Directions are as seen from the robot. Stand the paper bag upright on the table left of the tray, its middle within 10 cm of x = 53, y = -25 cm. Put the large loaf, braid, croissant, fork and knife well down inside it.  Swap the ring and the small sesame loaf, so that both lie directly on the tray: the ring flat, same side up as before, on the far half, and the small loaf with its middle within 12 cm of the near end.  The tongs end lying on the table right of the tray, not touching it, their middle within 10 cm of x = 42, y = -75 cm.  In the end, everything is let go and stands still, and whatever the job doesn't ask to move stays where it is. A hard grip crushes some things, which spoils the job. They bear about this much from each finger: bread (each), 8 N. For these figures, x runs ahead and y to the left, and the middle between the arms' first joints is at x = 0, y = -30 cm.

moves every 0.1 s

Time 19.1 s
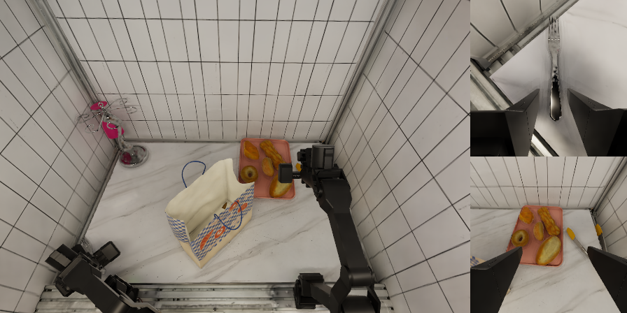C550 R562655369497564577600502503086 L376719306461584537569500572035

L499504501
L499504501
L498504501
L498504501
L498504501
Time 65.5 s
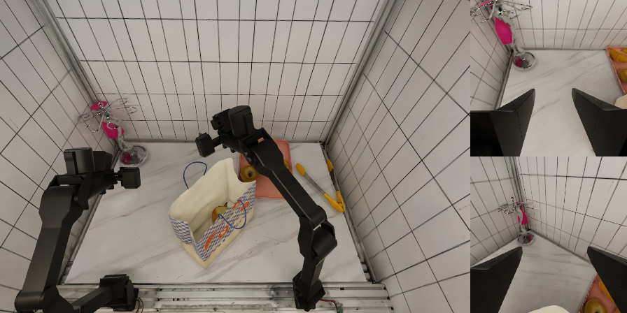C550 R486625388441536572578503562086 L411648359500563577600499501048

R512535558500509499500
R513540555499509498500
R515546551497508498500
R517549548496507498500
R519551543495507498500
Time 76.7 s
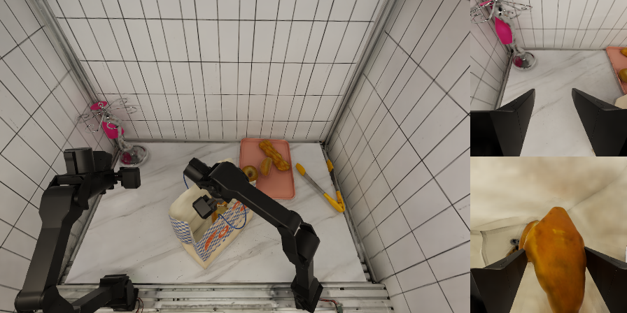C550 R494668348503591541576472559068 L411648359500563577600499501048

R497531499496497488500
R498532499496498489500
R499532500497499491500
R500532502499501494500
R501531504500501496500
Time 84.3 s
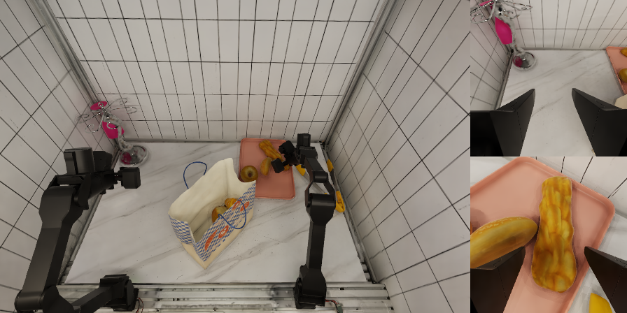C550 R563716428469577556585495553078 L411648359500563577600499501048

R501504498
R500504498499502500500
R501504498
R501503500
R500503501
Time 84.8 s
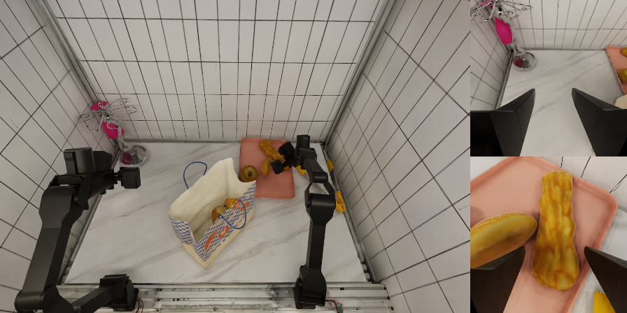C550 R564718427470578556585496552078 L411648359500563577600499501048

R499504502
R499503501
R500503501
R500503502
R500505502
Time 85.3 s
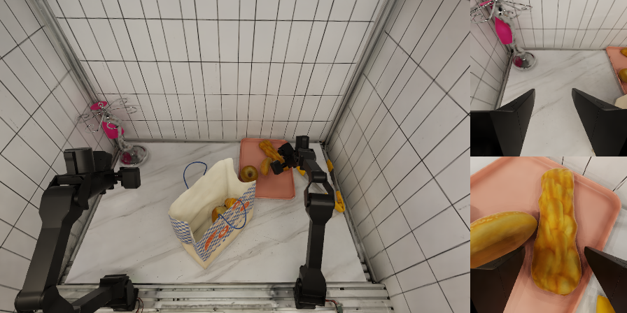C550 R563720428470578555585496552078 L411648359500563577600499501048

R499504502
R500504501
R499503502
R500504502
R499504501
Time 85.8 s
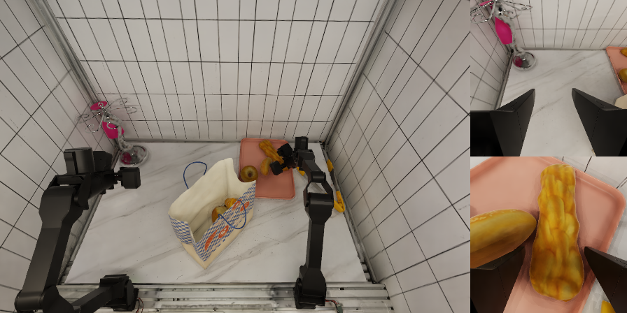C550 R563722428470578555585496552078 L411648359500563577600499501048

R500503501
R500503501
R501504500
R501505500
R500505500
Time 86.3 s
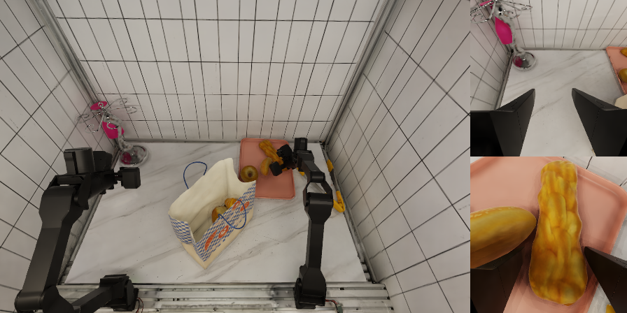C550 R563723429470578556585495552078 L411648359500563577600499501048

R500504500
R500500500
hold
hold
hold
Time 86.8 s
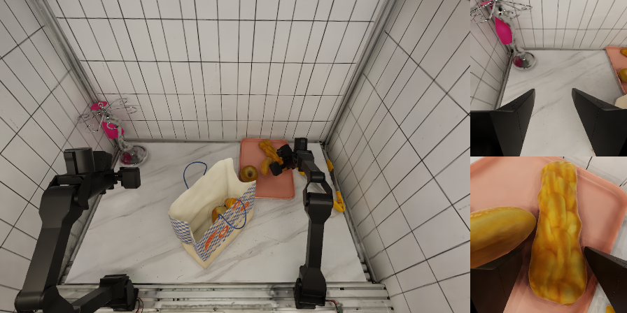C550 R563723429470577556585495552078 L411648359500563577600499501048

hold
R500499500500500500495
R500498500500500500495
R500499500500500500495
R500499500501500500495
R500499501501500500495
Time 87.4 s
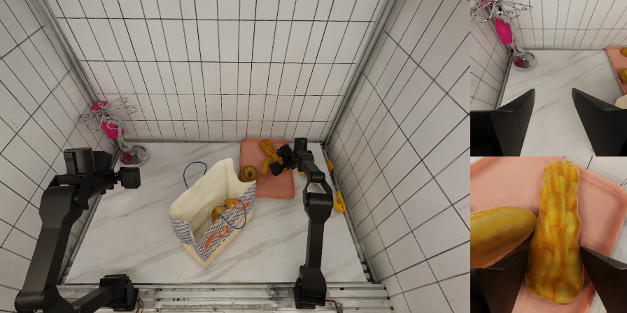C550 R563723429470577556585495552065 L411648359500563577600499501048

R500500501500500500495
R500499501500500500495
R500499500500500500495
R500500500500500500495
R500499500500500500495
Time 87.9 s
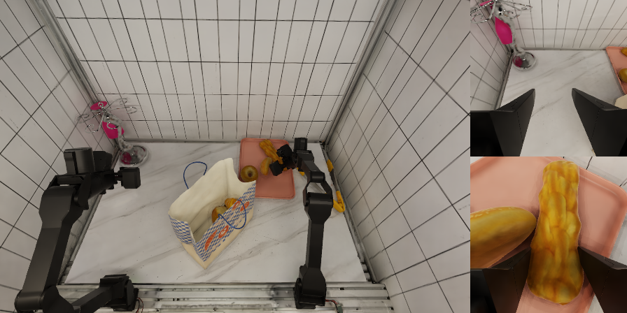C550 R563723429470578556585495552057 L411648359500563577600499501048

R500499500500500500495
R500500500500500500495
R500501500500500500495
R500500500500500500508
hold
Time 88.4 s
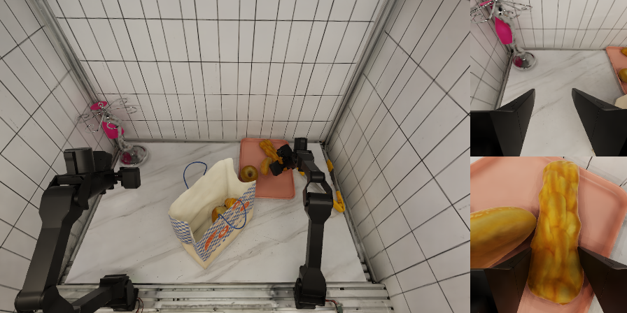C550 R563723429470578556585495552056 L411648359500563577600499501048

hold
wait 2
R500491500
R500482500
R497468501502500500500
R495459502504500500500
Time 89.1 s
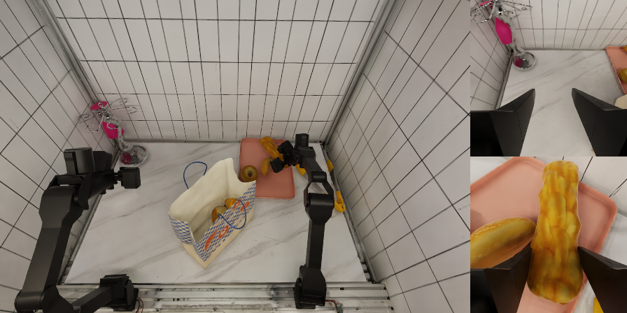C550 R562715429470577557585495552056 L411648359500563577600499501048

R490448500504501501500
R485441498504502502500
R477439491502505505500
R472440486500507506500
R466447478496509508500
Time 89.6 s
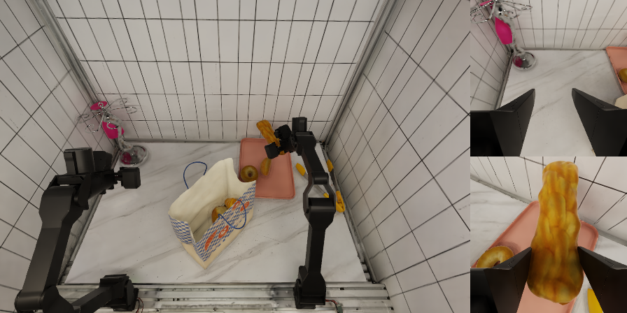C550 R552686426470573561589499545056 L411648359500563577600499501048

R463452473493510510500
R460458468491512512500
R458461465490513512500
R458464462490515512500
R459464461491516512500
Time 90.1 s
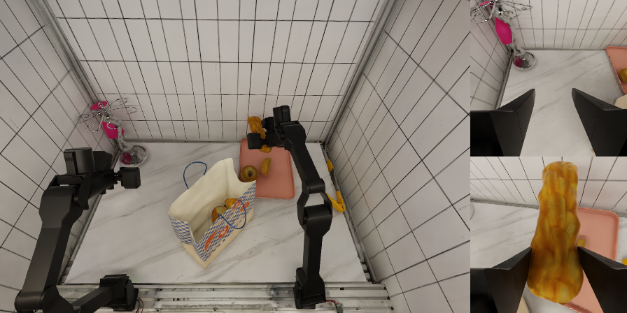C550 R531665409469577557595522522056 L411648359500563577600499501048

R461464459492516513500
R463463458493517514500
R465463456493517515500
R466462455494517515500
R470463453495518517500
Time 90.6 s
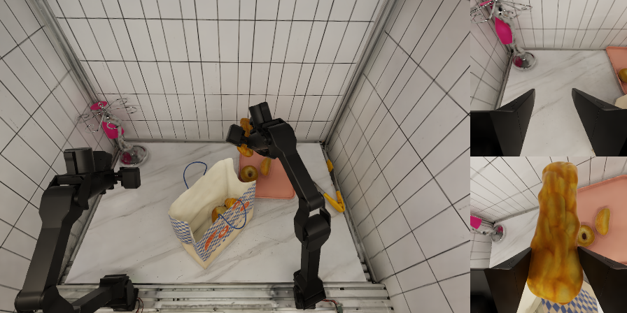C550 R512646387468576557589545490056 L411648359500563577600499501048

R471465451495519518500
R473468448494520520500
R475471446492520522500
R478471444492520525500
R480471443491521527500
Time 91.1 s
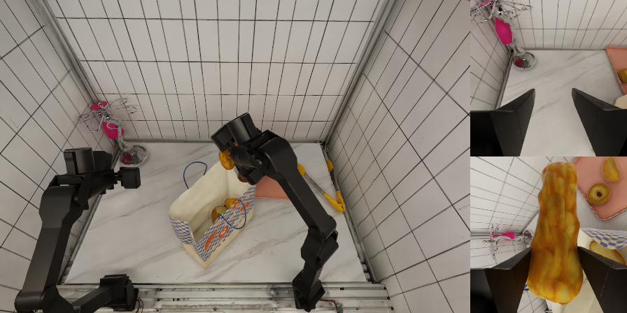C550 R499630360462569561557570457056 L411648359500563577600499501048

R485471444491520529500
R488472446490519529500
R493476454490516526500
R497479461491513524500
R499485471492509519500
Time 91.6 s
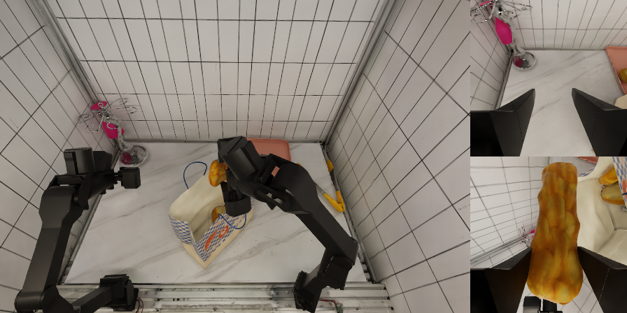C550 R494618336450559563507575435056 L411648359500563577600499501048

R499488477493507515500
R500494489496504507500
R501498496
hold
hold
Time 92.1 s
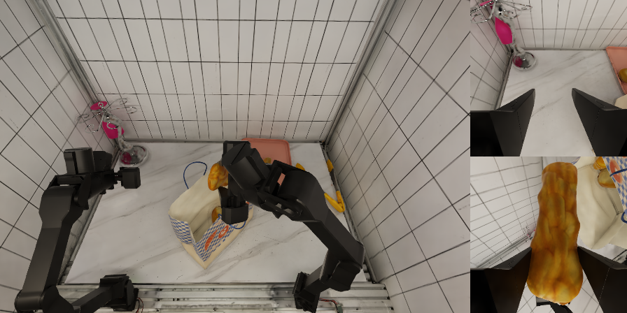C550 R494615332448558563497573431056 L411648359500563577600499501048

hold
R494507502498499499500
R488513505496497498500
R482520508493496497500
R480524509492496496500
R482527510491497496500
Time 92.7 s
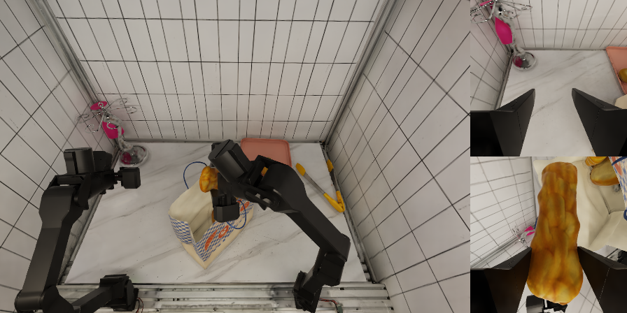C550 R487624335448566555503565424056 L411648359500563577600499501048

R485529511490498495500
R489535514488498494500
R491538516486498494500
R495541518485499494500
R498542518484499494500
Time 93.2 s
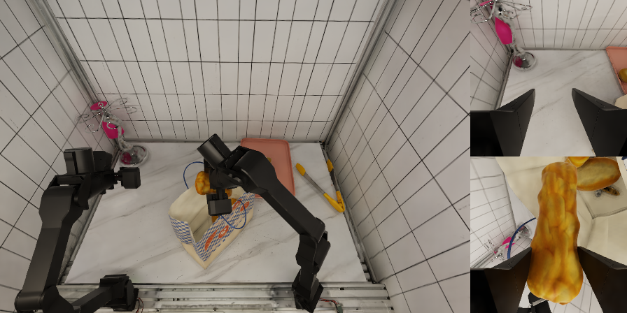C550 R483642343455581537511546412056 L411648359500563577600499501048

R502541517484499494500
R503539515485498494500
R505536511487497494500
R507534509488495495500
R506526505491494496495
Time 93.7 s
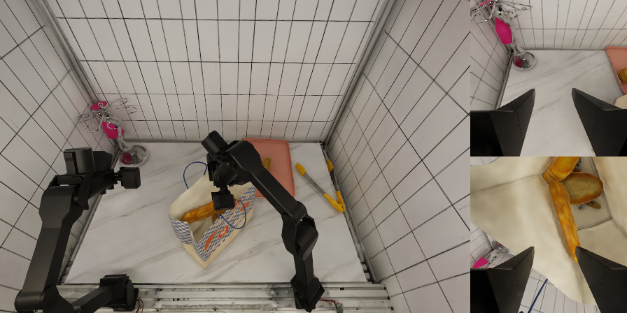C550 R485659349462591516518524405054 L411648359500563577600499501048

R504519502494494497495
R501509499497497498495
R500500500500500500495
R500500500500500500495
R501502500500500500495
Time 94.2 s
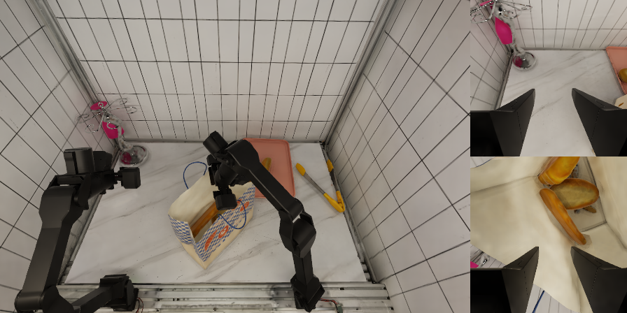C550 R486664349464593510523519405038 L411648359500563577600499501048

R501502500500500499495
R500500500500500500495
R500499501500500500495
R500500500500500500495
R500500500500500500495
